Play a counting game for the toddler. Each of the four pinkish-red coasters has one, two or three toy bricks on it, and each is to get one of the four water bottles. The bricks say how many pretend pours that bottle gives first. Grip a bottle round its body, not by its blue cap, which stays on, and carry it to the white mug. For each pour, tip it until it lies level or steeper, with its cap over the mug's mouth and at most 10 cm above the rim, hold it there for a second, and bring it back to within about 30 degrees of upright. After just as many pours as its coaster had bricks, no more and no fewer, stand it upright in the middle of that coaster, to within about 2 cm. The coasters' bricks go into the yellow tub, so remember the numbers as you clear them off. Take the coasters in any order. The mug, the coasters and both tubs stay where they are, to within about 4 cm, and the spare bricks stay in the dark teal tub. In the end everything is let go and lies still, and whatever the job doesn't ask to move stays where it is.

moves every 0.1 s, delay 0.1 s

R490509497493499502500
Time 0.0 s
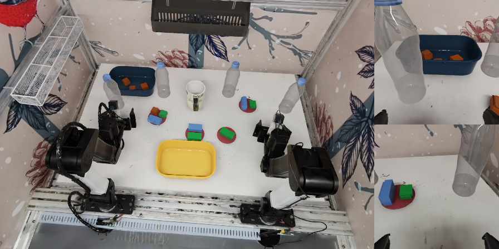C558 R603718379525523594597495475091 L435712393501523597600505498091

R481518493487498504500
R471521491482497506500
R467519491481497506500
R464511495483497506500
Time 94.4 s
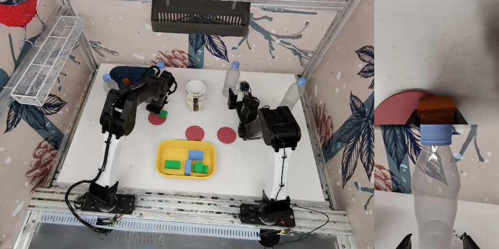C558 R567714429485500599599498515048 L468736408480596520541490591032

L502448492500502500490
L507435491502504498490
L512440477503509498490
L518444469504513498490
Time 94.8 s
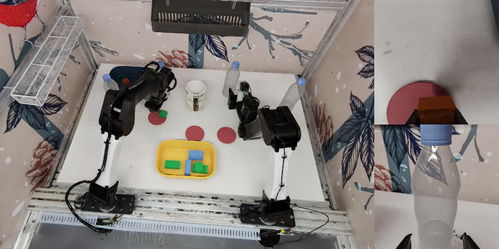C558 R567714429485500599599498515048 L467726406480596518542492590032

L522453462504515497490
L523465458502517498490
L520474458501517499490
L519478458501518498490
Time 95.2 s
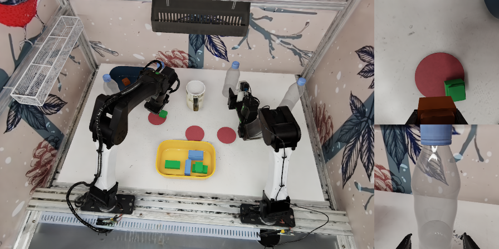C558 R567714429485500599599498515048 L472717393482596521555492583032

L516480473502513497490
L517479474503514496490
L520480471503515496490
L519482463502517497490
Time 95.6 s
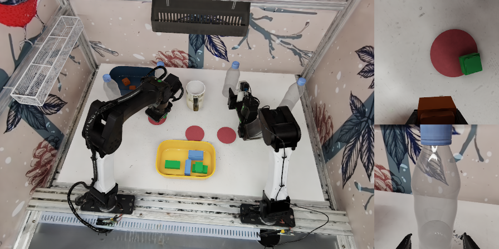C558 R567714429485500599599498515048 L475714382484596522566494575032

L524480461503520496490
L525480462503521495490
L521483468503518495490
L522486468503519495490
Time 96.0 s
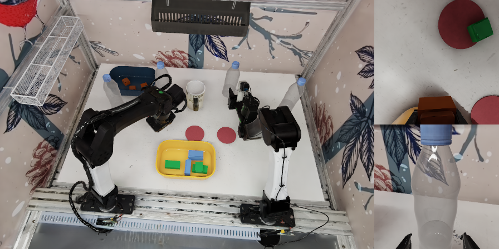C558 R567714429485500599599498515048 L480711369489596525579494561032

L525488465502521495490
L522490471502518495490
L527492472503520493490
L530496472503521492490
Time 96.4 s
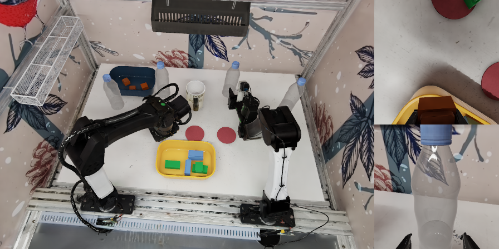C558 R567714429485500599599498515048 L484710358494596527589493545032

L525496478503517492490
L527504481502517492490
L528514484502516493490
L526517485502515494490
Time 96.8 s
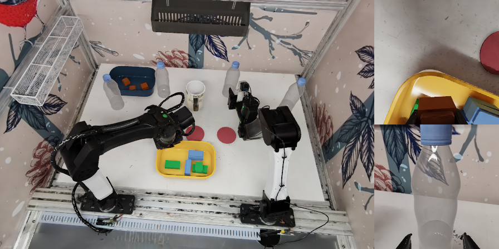C558 R567714429485500599599498515048 L488715352499596528595492530032

L524523490501513494490
L522525497501509494490
L518528499500507495490
L517525500500506495490
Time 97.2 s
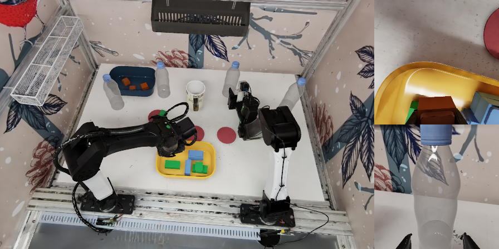C558 R567714429485500599599498515048 L491724348501596528598493521032

L515518500501505494490
L514513500501504494490
L513510499500503495490
L512509499500503496490
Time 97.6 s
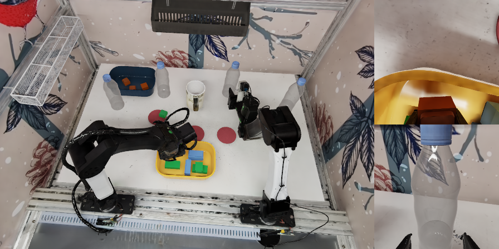C558 R567714429485500599599498515048 L491730348502596528598493519032

L511508498499503496490
L509507497499502496490
L508507497499502496490
L508507497499502496490
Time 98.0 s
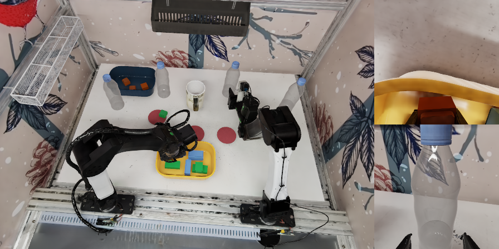C558 R567714429485500599599498515048 L492733348502596528598493519032

L509505497499502496490
L510502497499503496490
L510500497499503496490
L509499497499503496490
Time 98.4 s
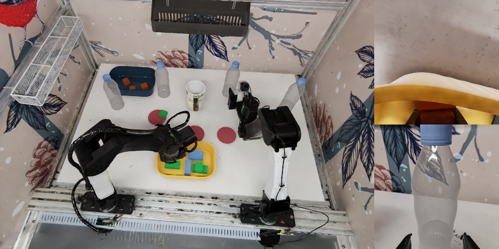C558 R567714429485500599599498515048 L492735348502596528598493518032

L508499496499502497490
L508499496499502497490
L507499497499502497490
L505499498
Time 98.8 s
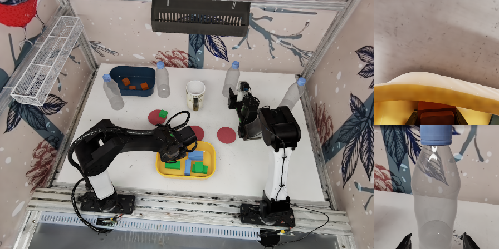C558 R567714429485500599599498515048 L493735348504596527598491518032

L504499499
L502499499
hold
hold
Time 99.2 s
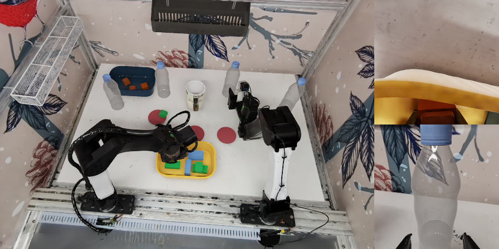C558 R567714429485500599599498515048 L494735348505596526598490517032

hold
hold
hold
hold
L500498501
L500498501
L500498501
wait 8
L500500500500500500526
L500500500500500500526
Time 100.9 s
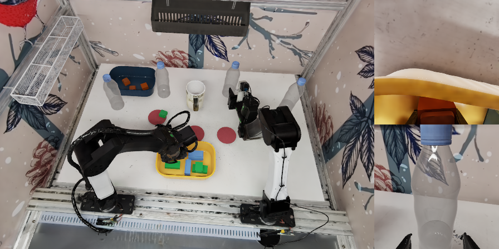C558 R567714429485500599599498515048 L494735348506596526598490517033

L500500500500500500523
hold
hold
hold
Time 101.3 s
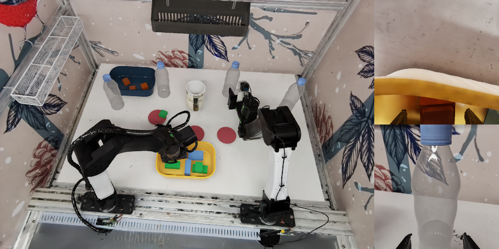C558 R567714429485500599599498515048 L494735348506596526598490517054

L498486499500500501500
L496471498499500502500
L495452499499503502500
L494439501498506502500
L493442513499513501500
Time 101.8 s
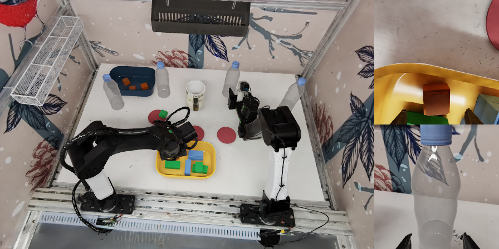C558 R567714429485500599599498515048 L494722348507596527598489514054

L491451522500519501500
L486472532501519502500
L487485536501519502500
L490492538502518501500
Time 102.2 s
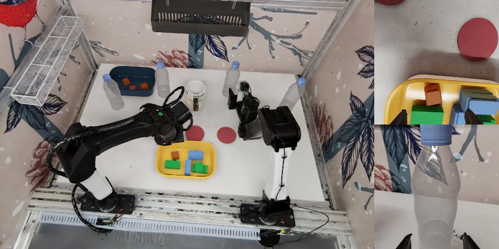C558 R567714429485500599599498515048 L490710358511595529599488500054

L497494529502514500500
L499500531502513501500
L499504536503513501500
L495505546504513500500
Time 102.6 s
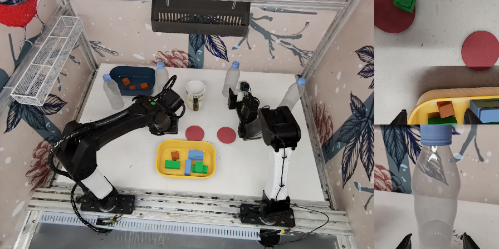C558 R567714429485500599599498515048 L486708366512595528599491488054

L498503538504510499500
L500504539505511499500
L500506542506512499500
L497509549507512499500
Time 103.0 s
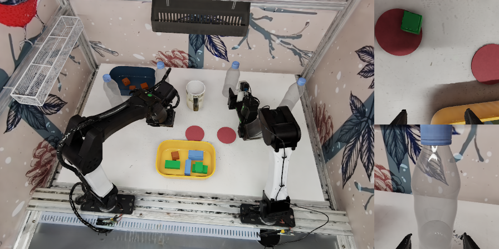C558 R567714429485500599599498515048 L482710376513595529598493479054

L498507540506509499500
L500508540506510499500
L501509540507511499500
L498511544507511499500
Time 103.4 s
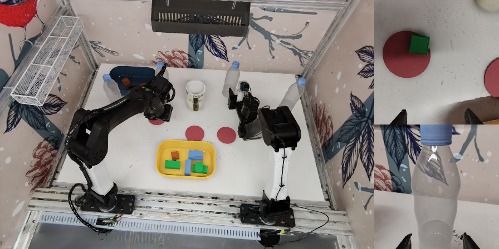C558 R567714429485500599599498515048 L479714386513594531596496471054

L497512541506509499500
L501511535506508499500
L504509529506507498500
L504509525505506498500
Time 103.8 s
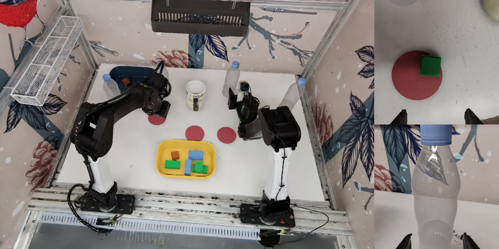C558 R567714429485500599599498515048 L476718394513594532594499465054

L504509523505504498500
L504509522504503498500
L504508521504503497500
L503507520504503497500
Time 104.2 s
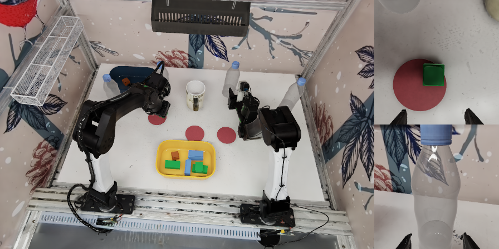C558 R567714429485500599599498515048 L476721396513594533592500461054

L503506520504502497500
L504506519504502498500
L505505516503501498500
L505503515503501497500
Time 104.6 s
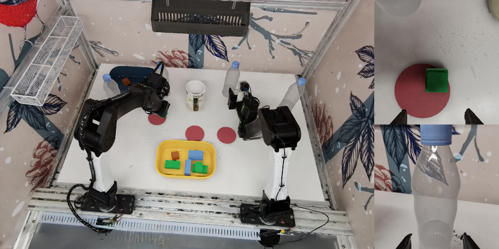C558 R567714429485500599599498515048 L475723398514593533591501459054

L505501515503500497500
L505500515503500497500
L505500514503500497500
L504501514503500497500
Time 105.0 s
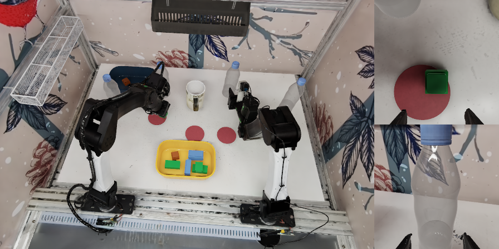C558 R567714429485500599599498515048 L475723399514593533591501459054

L503502511502500497500
L503501507
L503499504
L502498502
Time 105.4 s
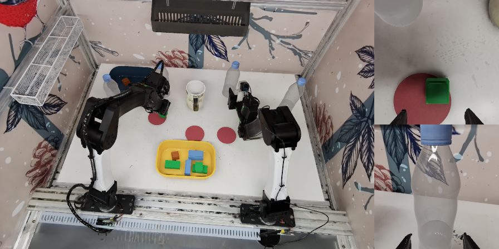C558 R567714429485500599599498515048 L476724402516592535591499459054

hold
hold
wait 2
L502510502501500500500
L503518505
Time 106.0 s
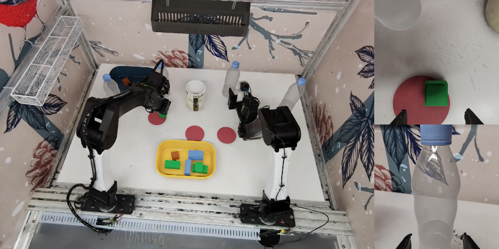C558 R567714429485500599599498515048 L477723402517592536591499459054

L503520504502500500500
L501524501
L499523497499500501500
L499522497
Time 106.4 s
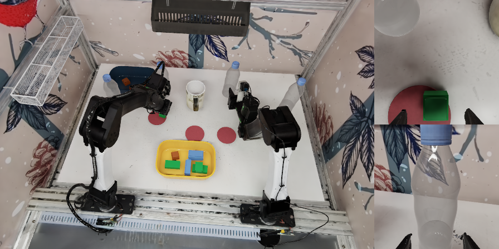C558 R567714429485500599599498515048 L478728405518591538591499459055

L499521496
L498520494497500502500
L498519494497500502500
L497518494497500502500
